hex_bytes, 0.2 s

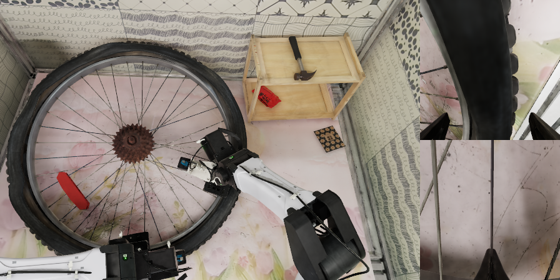R 41 827 316, -18 95 24, 29 -18 94, 3. L -144 826 92, -3 97 23, 16 23 -96, 92. Camera 881, 3 88 47, 100 -4 0

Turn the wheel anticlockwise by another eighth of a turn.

8099D27FB85380360EFFF81D7FB8138118007E4001
